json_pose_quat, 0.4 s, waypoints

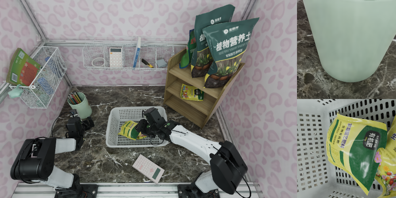R 277 -11 146, 38 56 -73, -10 -77 -64, 50. L 379 365 70, 83 29 -47, 35 -93 5, 94. Camera -116 -57 883, 63 0 -77, 0 -100 0
{"right": {"position": [0.277, -0.011, 0.146], "rotation": [0.323, -0.925, 0.111, -0.168], "gripper": 0.050}, "left": {"position": [0.379, 0.365, 0.070], "rotation": [0.071, -0.841, -0.167, -0.510], "gripper": 0.094}}

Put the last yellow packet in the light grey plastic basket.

{"right": {"position": [0.297, -0.091, 0.150], "rotation": [0.170, -0.943, -0.072, -0.277]}, "left": {"rotation": [0.072, -0.841, -0.167, -0.510]}}
